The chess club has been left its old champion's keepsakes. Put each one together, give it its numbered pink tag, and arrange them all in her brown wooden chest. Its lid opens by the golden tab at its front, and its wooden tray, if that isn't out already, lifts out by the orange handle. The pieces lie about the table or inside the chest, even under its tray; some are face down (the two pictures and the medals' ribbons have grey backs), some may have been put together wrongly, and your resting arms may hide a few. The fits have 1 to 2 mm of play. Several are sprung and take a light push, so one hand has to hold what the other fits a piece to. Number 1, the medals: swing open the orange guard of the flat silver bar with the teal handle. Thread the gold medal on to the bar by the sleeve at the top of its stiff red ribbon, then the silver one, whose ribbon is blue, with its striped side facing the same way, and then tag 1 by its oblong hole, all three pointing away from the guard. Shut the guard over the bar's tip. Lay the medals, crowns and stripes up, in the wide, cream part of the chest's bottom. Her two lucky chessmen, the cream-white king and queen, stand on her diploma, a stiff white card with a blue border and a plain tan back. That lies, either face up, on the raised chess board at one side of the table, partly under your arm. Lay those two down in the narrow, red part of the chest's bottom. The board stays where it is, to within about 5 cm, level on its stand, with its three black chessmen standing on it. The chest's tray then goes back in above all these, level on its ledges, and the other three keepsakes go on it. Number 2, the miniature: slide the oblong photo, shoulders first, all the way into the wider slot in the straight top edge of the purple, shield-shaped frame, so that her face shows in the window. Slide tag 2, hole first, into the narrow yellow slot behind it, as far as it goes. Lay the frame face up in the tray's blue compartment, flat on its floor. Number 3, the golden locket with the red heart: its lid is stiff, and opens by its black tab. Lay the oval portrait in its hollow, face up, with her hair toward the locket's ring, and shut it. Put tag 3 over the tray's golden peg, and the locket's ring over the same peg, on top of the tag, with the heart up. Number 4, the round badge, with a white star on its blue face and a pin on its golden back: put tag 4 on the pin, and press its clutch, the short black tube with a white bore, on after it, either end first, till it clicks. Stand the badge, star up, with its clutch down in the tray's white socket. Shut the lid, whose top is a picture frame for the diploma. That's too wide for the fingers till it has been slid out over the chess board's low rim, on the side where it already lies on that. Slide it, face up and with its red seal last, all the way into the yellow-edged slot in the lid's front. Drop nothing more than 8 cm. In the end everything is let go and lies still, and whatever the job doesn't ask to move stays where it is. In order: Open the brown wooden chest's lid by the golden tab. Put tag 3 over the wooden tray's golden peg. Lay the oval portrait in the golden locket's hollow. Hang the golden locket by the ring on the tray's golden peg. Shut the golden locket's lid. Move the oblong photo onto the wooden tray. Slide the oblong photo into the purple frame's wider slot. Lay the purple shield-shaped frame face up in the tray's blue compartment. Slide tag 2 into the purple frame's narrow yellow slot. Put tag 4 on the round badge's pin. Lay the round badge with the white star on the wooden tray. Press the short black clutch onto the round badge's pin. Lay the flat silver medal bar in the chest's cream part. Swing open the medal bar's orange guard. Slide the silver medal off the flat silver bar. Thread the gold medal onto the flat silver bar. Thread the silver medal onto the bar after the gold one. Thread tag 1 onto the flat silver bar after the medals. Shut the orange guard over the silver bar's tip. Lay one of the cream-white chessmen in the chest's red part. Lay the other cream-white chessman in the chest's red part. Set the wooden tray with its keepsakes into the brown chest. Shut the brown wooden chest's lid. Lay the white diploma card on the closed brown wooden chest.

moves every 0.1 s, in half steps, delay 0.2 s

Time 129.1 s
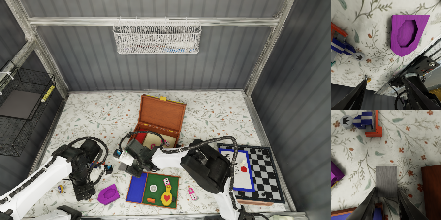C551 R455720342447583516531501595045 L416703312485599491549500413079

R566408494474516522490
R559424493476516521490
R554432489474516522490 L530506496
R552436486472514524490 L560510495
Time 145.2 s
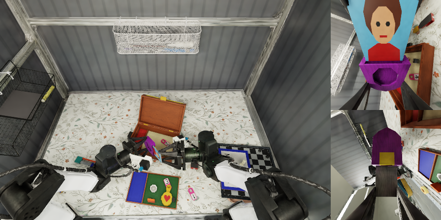C551 R492677335401512503510593463045 L479686356575517564510593464061

hold
R498502497
R498504497
R498502497
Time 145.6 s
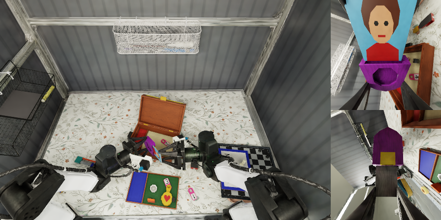C551 R492676335401511503509593464045 L479686356575517564510593464061

R499500498
hold
hold
hold
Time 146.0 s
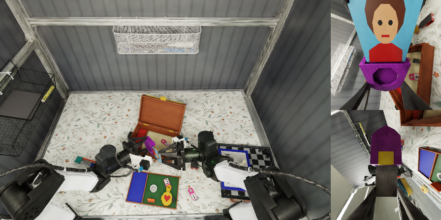C551 R492677335401511502510593463045 L479686356575517564510593464061

hold
R497500506
R494502510498500501490
R492504514
R490500518
R492494514 L502496499
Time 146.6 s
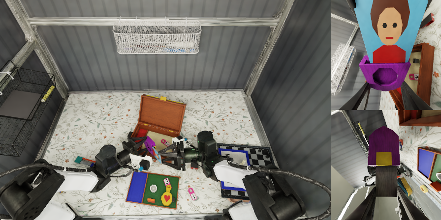C551 R492678335401511501510592461045 L478687356575517564510593464061

R491496517 L504496495
R490498518 L504496495
R491498519 L504494495
R489498521 L508494493
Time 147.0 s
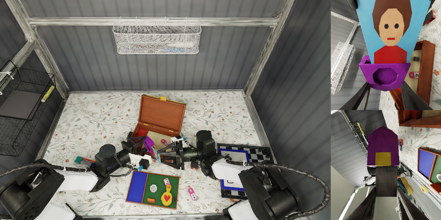C551 R491679336401511500510592461045 L477687357573518566510593464061

R489500521 L510494489503506498490
R488500519 L512492488503508498490
R486500520 L513492487503508498490
R485502523 L516492484502510496490
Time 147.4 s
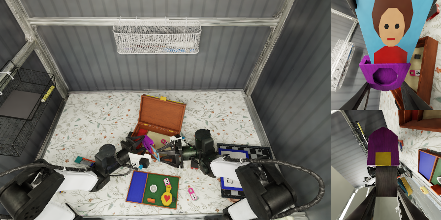C551 R490679338401510499510592462045 L476687358571518568511593464061

R485502523 L518492483502512496490
R484502524 L521490481502514496490
R500500500500500500490 L500500500500500500490
R500500500 L500500500
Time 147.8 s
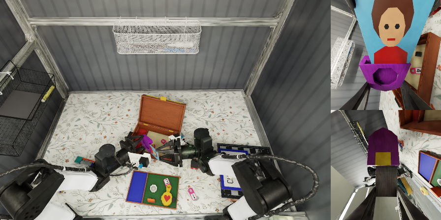C551 R489680339401510498510592462045 L475688359569519570511593464061

hold
L503498498
R504498495 L503498498
R507496491
R511494487
R512494486
R512496488
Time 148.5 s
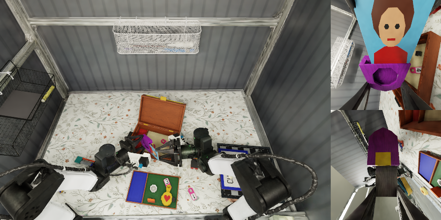C551 R489679339401510498510592462045 L475688359569519569511593464061

R509500492 L496502505
R508504493 L494502506
R508506493 L494502506
R508506493 L494502506
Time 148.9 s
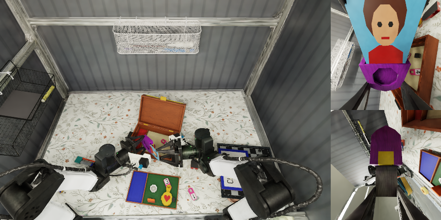C551 R490678338400509498509592463045 L476687358571518568510593464061

R507504496 L494502506
R505504497 L494502506
L495502503
hold
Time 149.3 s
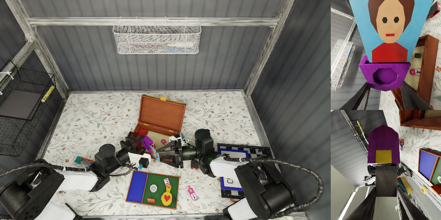C551 R490679337401510498510592462045 L476687359571518568510593464061

hold
hold
hold
hold
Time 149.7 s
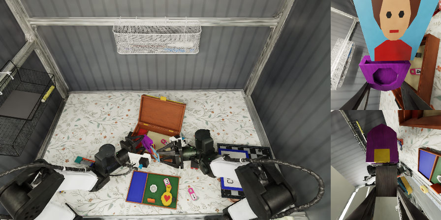C551 R490679337401510498510592461045 L475687359570518569511593464061

R506494506504496502490
R508488509503494505490
R504490511502492503490
R496492514502492503490
R491494512504494502490
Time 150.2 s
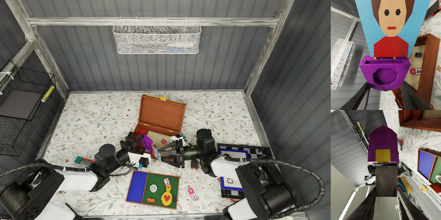C551 R492679337400509497510592462045 L475687359570518569511593464061

R493498511
R494498510
R494496510
R494496510
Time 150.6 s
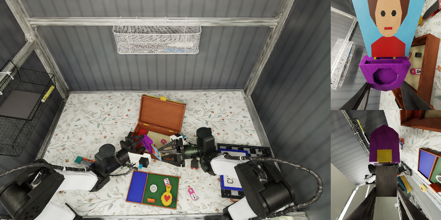C551 R492678338400509496510592462045 L475687359570518569511593464061

R494496510
R495496508
R496496505
R499496503
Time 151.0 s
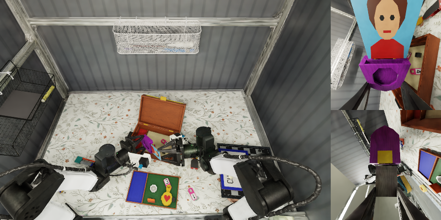C551 R491678339400509495510592462045 L475687359570518569511593464061

R498498501
hold
hold
hold
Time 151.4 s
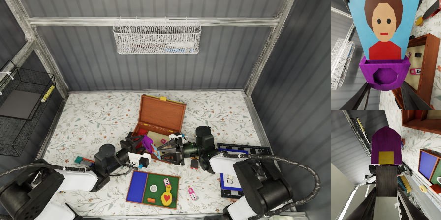C551 R491678339400508495510592463045 L475687359570518569511593464061

R499498498
R500498496501498502490
R497498499
R497500502
R497502502
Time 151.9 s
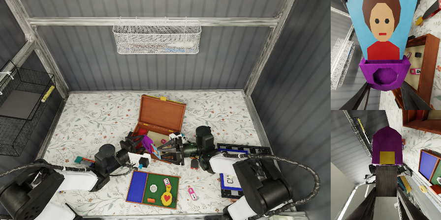C551 R491677339400508495509593465045 L475688359570519569511593464061

hold
hold
hold
hold
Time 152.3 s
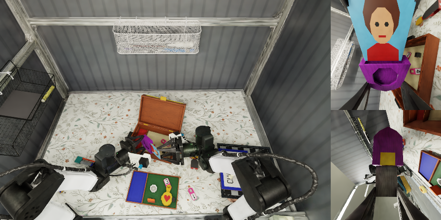C551 R491678340400508495509593465045 L475688359570519569511593464061

hold
R501500495
R502500492
R501502495
R499502498
R499504498
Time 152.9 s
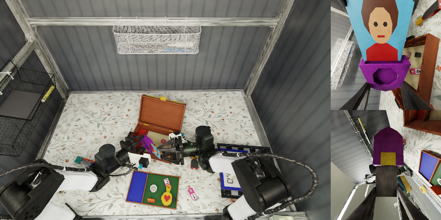C551 R491678340400507494509593464045 L475688359570519569511593464061

R499504498
R499504498
R498504497
R498504497
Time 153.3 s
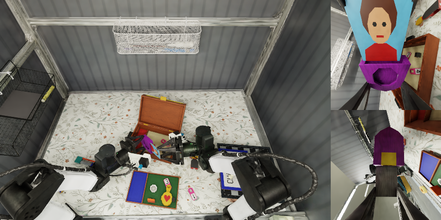C551 R491678340400507495509593465045 L475688359570519569511593464061

R498504497
R499504498
R501504497
R501504497
R502504499
R502504499
R502504499
R502504499
R502504499
R502504499
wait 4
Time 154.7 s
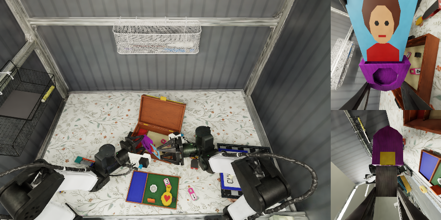C551 R490678339400507494509593464045 L475688359570519569511593464061

R497502502499500498490
R495506503498502497490
R491508508
R488508512
R490504511
R489502516
R486500520 L504492502
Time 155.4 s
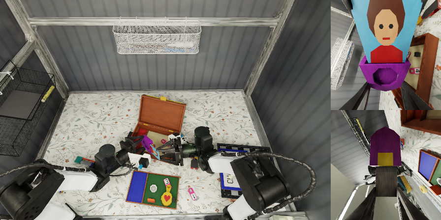C551 R490680339401509494510592462045 L475689359569520569510593463061

R486500520 L504492502
R485500523 L507490500
R485500523 L508488498
R485500523 L510490497
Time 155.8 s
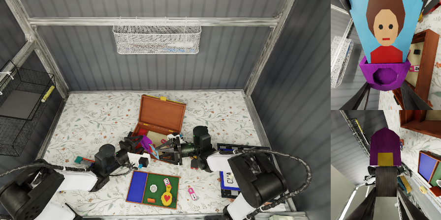C551 R489680340401508494510592462045 L474689360568521571510593464061

R484502524 L511488496502504496490
R483504526 L513488495502506496490
R483504526 L515488494502506496490
R481506527 L517488490502508496490
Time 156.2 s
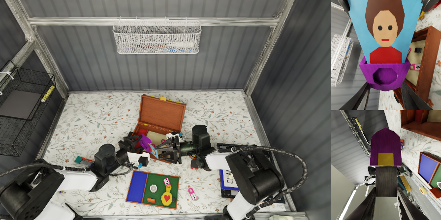C551 R488680342401508492510592463045 L473689360566521572510593464061

R478506529 L519486489501510495490
R478506529 L521486488503512494490
R500500500500500500490 L500500500500500500490
R500500500 L500500500
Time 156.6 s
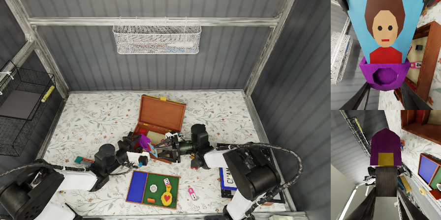C551 R487681343401508491510592463045 L471690362563522574510593464061

hold
hold
hold
R504498495
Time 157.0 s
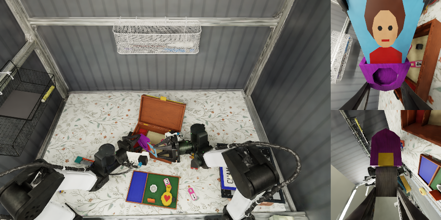C551 R487681343401508491510592463045 L471690362563522574510593464061

R507496491
R512494488
R512492488
R509494492 L495500503
R506496494 L494504506499494503490
R504500495 L492506507499492503490
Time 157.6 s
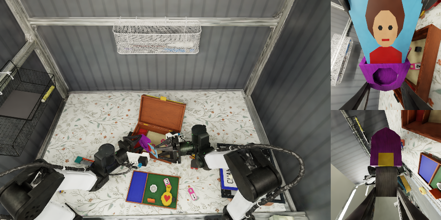C551 R488680342401507492510593463045 L472689361567521572510593464061

R502500496 L490506506498492504490
R504500495 L491506505498492504490
R505500497 L493506504499494503490
R503498498 L493506504
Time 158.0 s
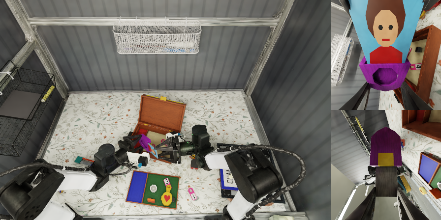C551 R488681341401508492510592463045 L472689361566521572510593464061

R501494502 L495506503
R501492502 L497508502
R501492502 L497508499
R501494502 L497506499
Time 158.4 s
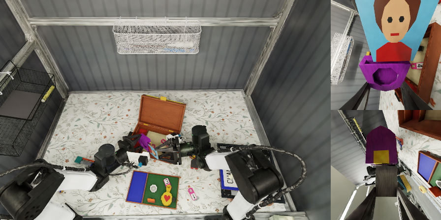C551 R488681341401508492511591461045 L472689361564520574511593465061

R501494502 L499508498
L499506498
L499506498
L499506498
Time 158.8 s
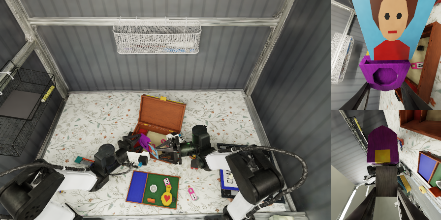C551 R488681341401508492511592462045 L472689361564521574511593465061

L499506498
L499506498
L499506498
L499506498
L499504498
L500504500
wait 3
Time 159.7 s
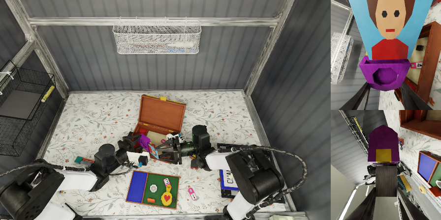C551 R488681341401508492511592462045 L472690361564521574510593464061

hold
R501496506502494503490
R504494511504488507490
R502496511503490505490
R498508508499492503490
R493518504495494499490
R493518504495496499490
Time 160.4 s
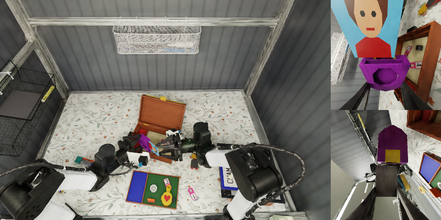C551 R489678343401505488508594467045 L472690361564522574510593464061

R495518503494498497490
R496518500494500497490
R496518500494500497490
R496518500494500497490
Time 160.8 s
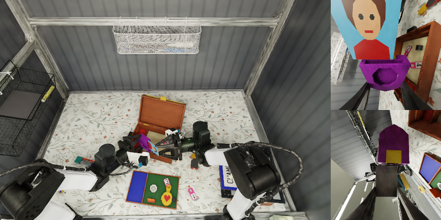C551 R489678343401504487509594467045 L472690361564522574510593464061

R496518500494500497490
R498516501494500497490
R498512501
R498508501
R498506501
R500504500
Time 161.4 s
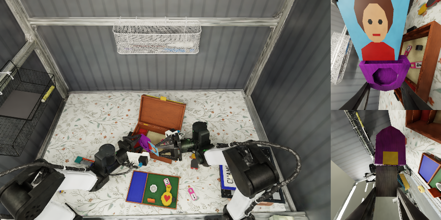C551 R489679343401505487509594466045 L472690361564522574510593464061

hold
hold
hold
hold
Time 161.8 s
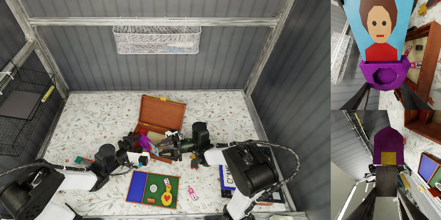C551 R489680343401505487510593464045 L472690361564522574510593464061

hold
R501500497498500501490
R502502492494500501490
R500504496
R498506497
R498510497
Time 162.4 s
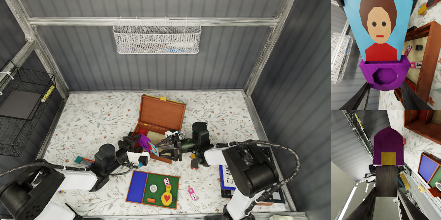C551 R489680343401505487509593464045 L472690361564522574510593464061

R499508494
R499506494
R499506494
R499506494
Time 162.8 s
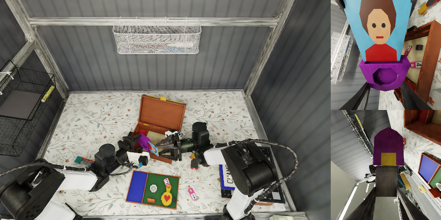C551 R488680344401505487509593463045 L472690361564522574510593464061

R500506493
R500506493
R501504495
hold
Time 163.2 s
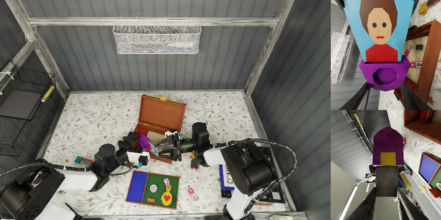C551 R488681343401505487509592462045 L471690361564522574510593464061

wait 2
R498502504504500500490
R495502508
R493504511
R489504516
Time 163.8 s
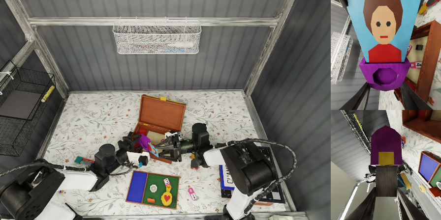C551 R488681343401505487509592462045 L472690361564522574510593464061

R485500518507498500490
R483498522508500502490
R484498521508500502490 L503496498
R484500521507502500490 L506496494
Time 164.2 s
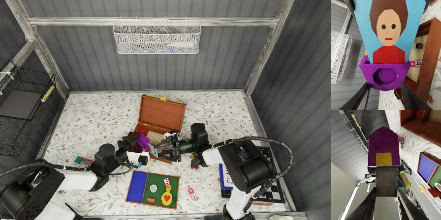C551 R487683344401505485510592461045 L470691362562523575510593464061

R482498525507502500490 L510492494500504496490
R482496525507504500490 L512490493500506496490
R479498527507504500490 L512490493500506496490
R478498529507504500490 L515488491501508495490
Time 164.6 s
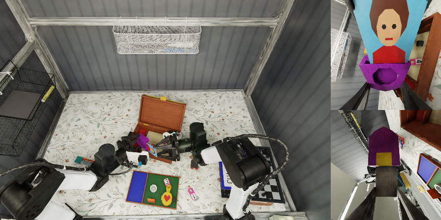C551 R486683345401504484510592461045 L469691363560524576509593464061

R478498529507504500490 L517486490501508495490
R476498530507506500490 L521484488501510495490
R476498530507508500490 L524484486503512494490
R500500500500500500490 L500500500500500500490
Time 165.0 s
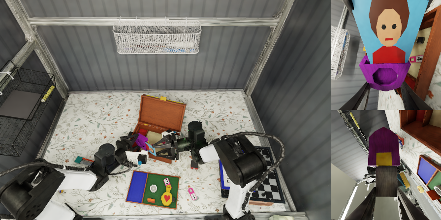C551 R485684346402504483511592461045 L468692363558525578509593463061

R500500500 L500500500
hold
hold
hold
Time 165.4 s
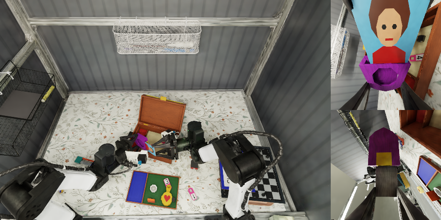C551 R485685346402504482511592461045 L467693364557525578509593463061

R503498498
R508496493
R513494490
R514490489 L500496500
R510486494 L499494503
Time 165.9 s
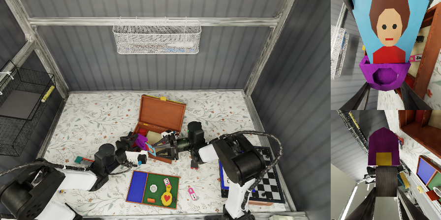C551 R486685345402504483511591460045 L468693363559526577509592462061

R507486496 L496496505
R505488497 L494500506501494502490
R505490497 L493500504499494503490
R503490498 L493502504499494503490
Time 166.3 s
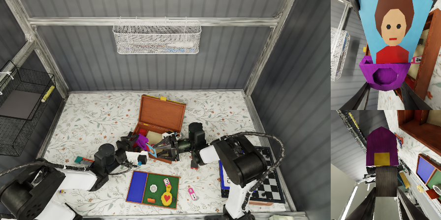C551 R486685345402504483511591460045 L469692363560524576509592463061

R503490498 L493502504499494503490
R503488498 L493502504
R503492501 L495502503
R503496501
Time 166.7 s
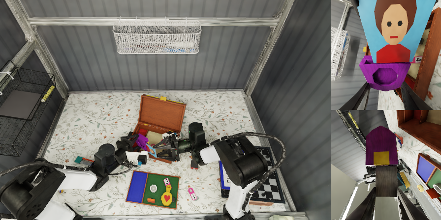C551 R486684344402505483511591460045 L468692363559524577509593463061

hold
hold
hold
hold
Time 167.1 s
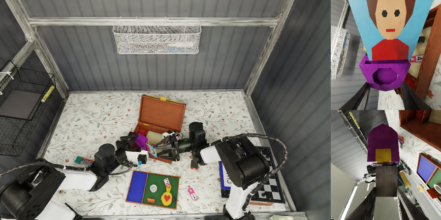C551 R486684344402505483511591461045 L468692363558525578509593464061

hold
R504498502503496505490
R509494504505494509490
R510494506505492509490
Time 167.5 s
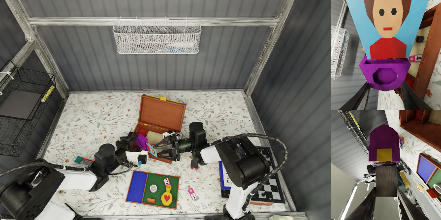C551 R487683344402504483511592462045 L468693363558526578509592463061

R502502508501494506490
R494506510500494504490
R492504510
R493502511
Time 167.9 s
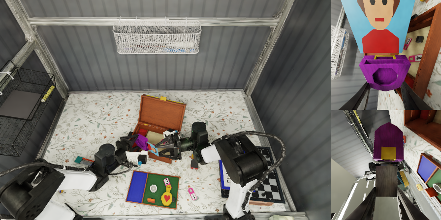C551 R488683345402501480508593464045 L468693363558526578509592463061

R493498509
R494500510
R494502510
R494502510
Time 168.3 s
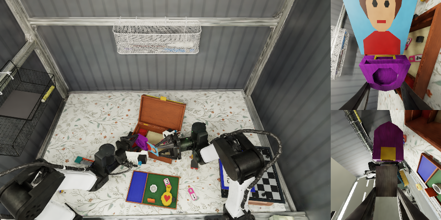C551 R488683345402500479508593465045 L468693363558526578509592463061

R495504508
R496502505
hold
hold
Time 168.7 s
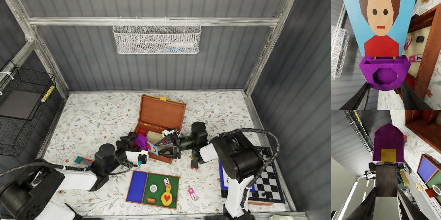C551 R488683346402500479508593465045 L468693363558525578509592463061

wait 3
R497504499497502499490
R496506498495502496490
R494508501495504496490
R492508502
R492502502
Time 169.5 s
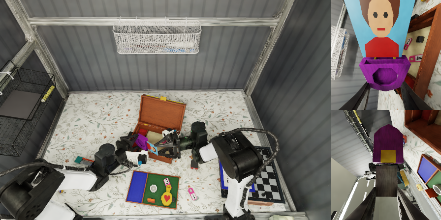C551 R488684346402501479509592463045 L468693363558525578509592463061

R494500501
R497500502
R496500500
R496498500
